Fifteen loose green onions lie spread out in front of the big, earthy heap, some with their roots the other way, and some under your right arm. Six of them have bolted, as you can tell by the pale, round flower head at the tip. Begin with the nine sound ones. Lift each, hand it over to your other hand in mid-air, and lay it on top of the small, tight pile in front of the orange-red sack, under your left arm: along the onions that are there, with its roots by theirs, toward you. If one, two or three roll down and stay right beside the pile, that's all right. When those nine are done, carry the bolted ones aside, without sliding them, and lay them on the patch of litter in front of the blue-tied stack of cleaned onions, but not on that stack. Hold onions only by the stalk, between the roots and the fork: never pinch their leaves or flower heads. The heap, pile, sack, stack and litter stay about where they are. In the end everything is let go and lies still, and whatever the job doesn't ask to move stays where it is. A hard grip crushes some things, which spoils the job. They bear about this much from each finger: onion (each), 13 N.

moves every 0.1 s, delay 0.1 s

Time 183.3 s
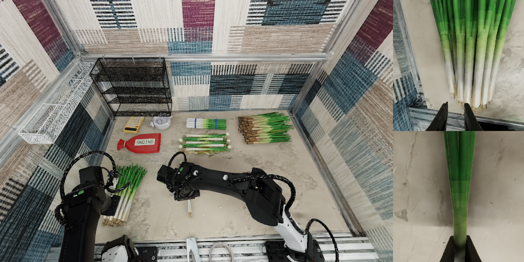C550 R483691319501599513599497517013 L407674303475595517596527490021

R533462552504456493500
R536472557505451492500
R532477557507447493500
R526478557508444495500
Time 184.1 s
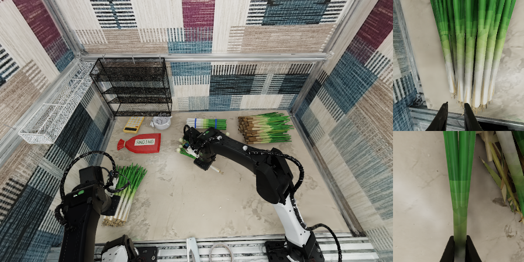C550 R507685355503598518551483584013 L407674303475595517596527490021

R513482561511451503500
R510483557510459504500
R503485549507471505500
R500488540505481505500
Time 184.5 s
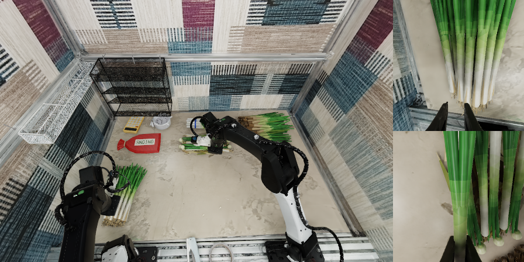C550 R517684375496597525514476596013 L407674303475595517596527490021

R495492523503488505500
R491496506501491504500
R489500496500493504500
R488504496500495505500
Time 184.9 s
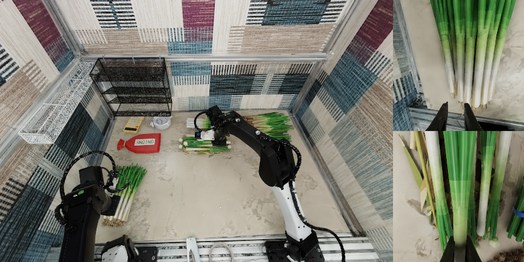C550 R520685384493596527504474596013 L407674303475595517596527490021

R489510496500497505500
R489511498501498505500
R488508499502498505500
R488505500502498505500
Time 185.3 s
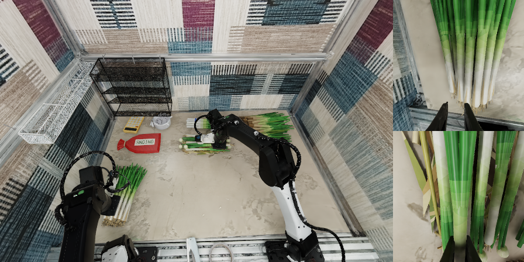C550 R520691383492597525502475597013 L407674303475595517596527490021

R489501500501498505500
R489500499501498504500
R490500497500498504500
R490500497500498504500
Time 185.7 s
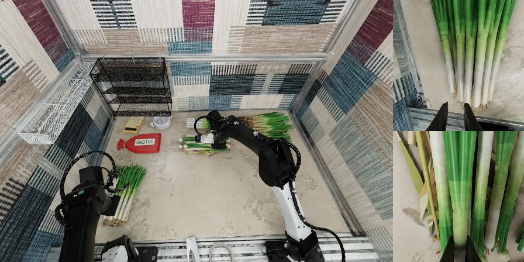C550 R519691384492596526502474596013 L407674303475595517596527490021

R490500497500498504500
R490500497500498504500
R491500496500498504500
R492500496499499503500
R493500495499499503500
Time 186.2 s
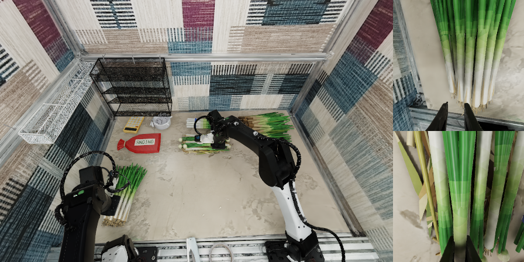C550 R519692385490596528502473596013 L407674303475595517596527490021

R493499495499499503500
R494499495
R495499494
R496498494
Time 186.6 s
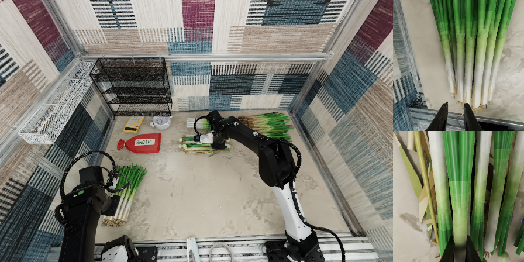C550 R518692385489595528502472596013 L407674303475595517596527490021

R498498495
R500497496
R502495499
R503494500
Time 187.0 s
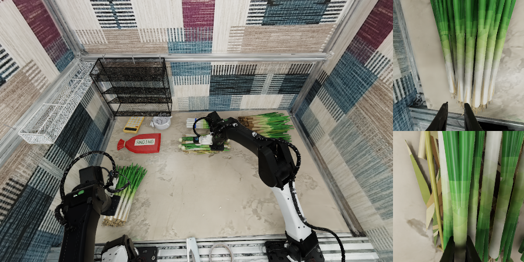C550 R516693383487596526501474596013 L407674303475595517596527490021

R503494501
R503494501
R502494501
R502494502
R502494502
R502494502
R501494503
R500494504
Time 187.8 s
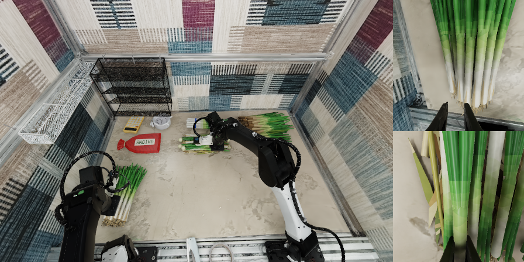C550 R517693382488596525501475597013 L407674303475595517596527490021

R500495504
R499495505
R499495506
R499495506
R499493506
R498492506
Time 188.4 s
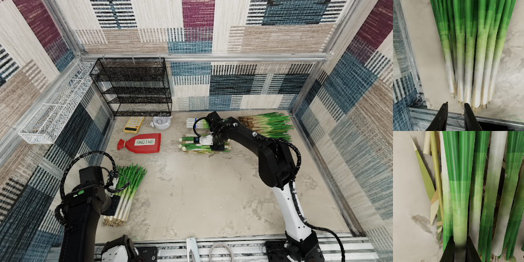C550 R517693382488596525501475597013 L407674303475595517596527490021

R497494507
R497497507
R497505505
R498513502
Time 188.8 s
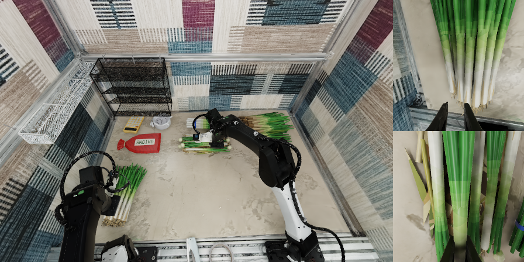C550 R516688385486595529502471596013 L407674303475595517596527490021

R501520499497500498500
R502523498496500497500
R502523497496500497500
R502523497496500497500
R501523498496500498509
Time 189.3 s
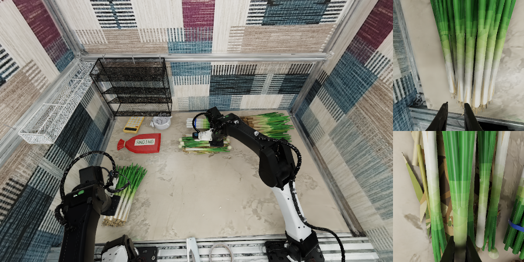C550 R515687386486594530502470595013 L407674303475595517596527490021

R501523497496500498509
R501523497496500498506
R501522497496500498500
R502506496497500498500
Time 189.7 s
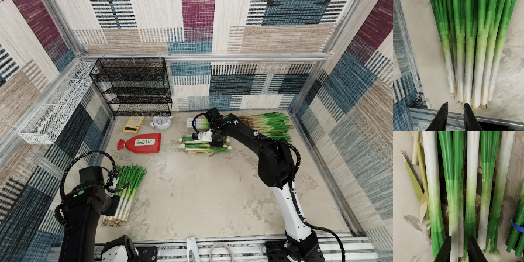C550 R516689385487595528502472596022 L407674303475595517596527490021

R502486496
R508461490
R513443484
R529441470
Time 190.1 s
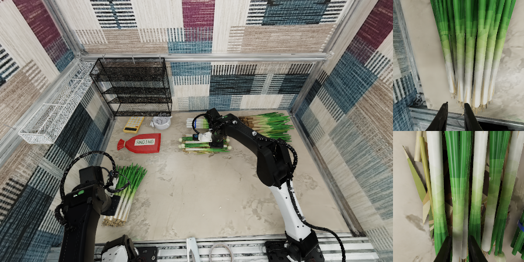C550 R516689384489596525502475597022 L407674303475595517596527490021

R540437460
R543446457
R541457464
R524474478501498501500
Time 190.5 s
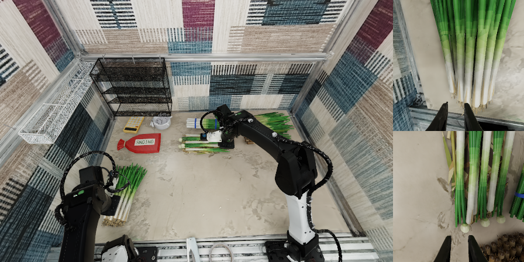C550 R527673373489596526503475597022 L407674303475595517596527490021

R511487486500497501500
R502493493500496501500
R501494493500496501500
R501494493500497501500
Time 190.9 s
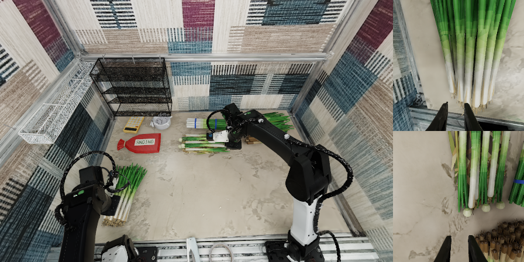C550 R532670370490596526504474596022 L407674303475595517596527490021

R501494493500497502500
R501493494
R500490497
R499491500
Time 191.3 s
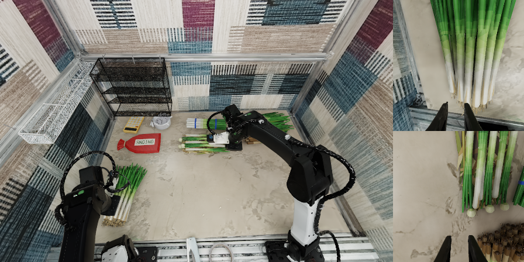C550 R532670368489596525502475597022 L407674303475595517596527490021

R499496501
hold
hold
hold
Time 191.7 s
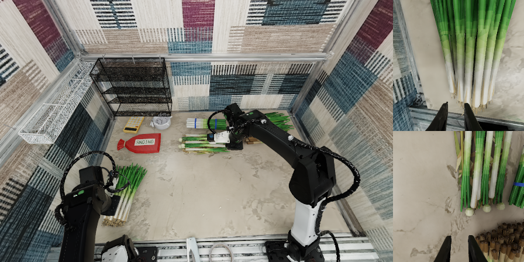C550 R532668368487596526501474597022 L407674303475595517596527490021

hold
hold
hold
hold
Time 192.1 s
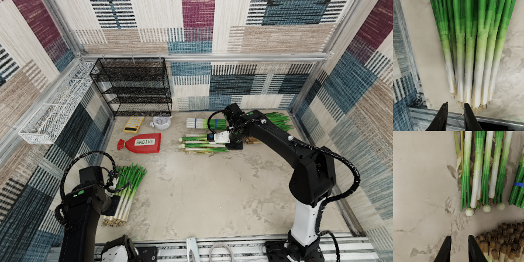C550 R532668368487596526501474597022 L407674303475595517596527490021

hold
hold
hold
hold
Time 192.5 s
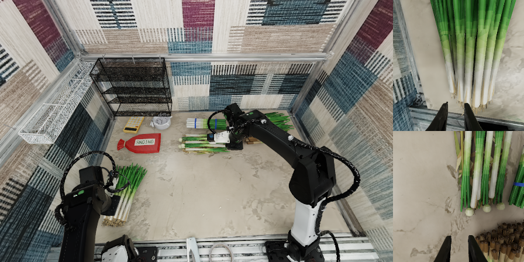C550 R532668368487596526501474597022 L407674303475595517596527490021

hold
hold
hold
hold
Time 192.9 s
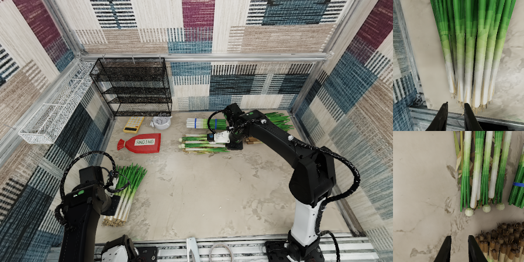C550 R532668368487596526501474597022 L407674303475595517596527490021

done
